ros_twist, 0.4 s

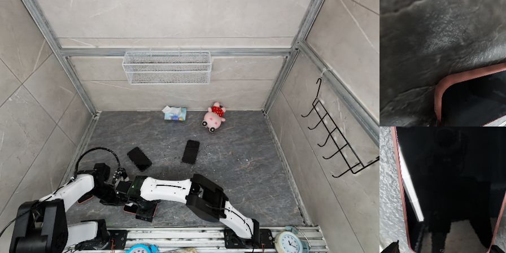R 114 112 30, -1 -1 -100, 98 -20 0, 73. L 144 245 19, -10 -41 -91, -17 -89 42, 5. Camera -117 -57 888, 64 -1 -77, -1 -100 0

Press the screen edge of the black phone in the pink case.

right_twist: {linear: {x: 0.006, y: -0.002, z: -0.007}, angular: {x: 0.00, y: 0.00, z: 0.00}}
right_gripper: {position: 0.074}
left_twist: {linear: {x: -0.001, y: 0.001, z: 0.000}, angular: {x: 0.00, y: 0.00, z: 0.00}}
left_gripper: {position: 0.003}
